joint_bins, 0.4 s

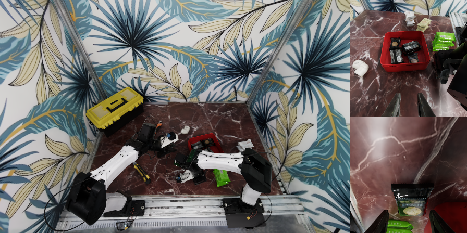R joints 62 102 65 -63 9 -42, 144 -83 38, 3 -23 -97, 96 26 -3, 55. L joints -26 76 50 -21 43 37, 251 53 174, 13 -83 -54, -99 -16 1, 22. Camera -109 70 895, 62 -3 -78, -2 -100 2

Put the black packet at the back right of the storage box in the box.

128 132 125 134 128 129 166 128 128 128 128 128 128 66
